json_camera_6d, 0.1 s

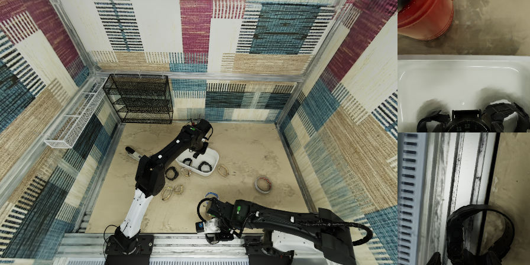R 72 438 702, -32 75 58, -13 -64 75, 40. L 3 97 920, 11 38 92, 91 33 -25, 38. Camera 894, 2 -62 -78
{"right": {"position": [0.072, 0.438, 0.702], "rotation": [-0.938, -0.164, -0.307, -0.134, -0.645, 0.752], "gripper": 0.040}, "left": {"position": [0.003, 0.097, 0.920], "rotation": [0.397, -0.865, 0.306, 0.911, 0.331, -0.246], "gripper": 0.038}}

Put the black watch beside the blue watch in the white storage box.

{"right": {"position": [0.066, 0.465, 0.717], "rotation": [-0.935, -0.140, -0.325, -0.169, -0.632, 0.756], "gripper": 0.040}, "left": {"position": [0.005, 0.101, 0.917], "rotation": [0.585, -0.772, 0.247, 0.795, 0.486, -0.363], "gripper": 0.000}}
